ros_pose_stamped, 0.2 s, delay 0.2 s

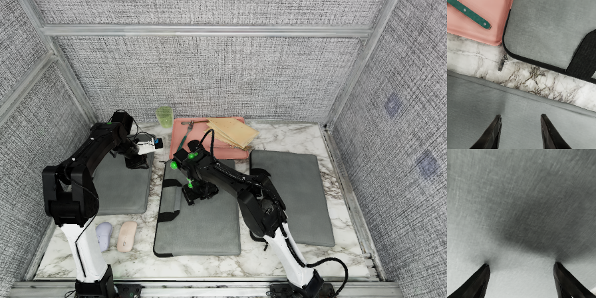R 314 27 51, 1 2 -100, 44 -90 -1, 68. L 449 254 104, 21 -25 -95, -94 -32 -12, 41. Camera -116 -54 887, 63 0 -78, 0 -100 0
right_pose: {position: {x: 0.3142, y: 0.0272, z: 0.0508}, orientation: {x: -0.974, y: -0.227, z: -0.006, w: 0.007}}
right_gripper: {position: 0.0675}
left_pose: {position: {x: 0.4493, y: 0.2536, z: 0.1040}, orientation: {x: 0.797, y: -0.581, z: 0.158, w: 0.039}}
left_gripper: {position: 0.0411}

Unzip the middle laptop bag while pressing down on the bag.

right_pose: {position: {x: 0.3112, y: 0.0245, z: 0.0499}, orientation: {x: -0.974, y: -0.227, z: -0.005, w: 0.002}}
right_gripper: {position: 0.0667}
left_pose: {position: {x: 0.4108, y: 0.2783, z: 0.1056}, orientation: {x: 0.872, y: -0.470, z: 0.132, w: 0.020}}
left_gripper: {position: 0.0486}
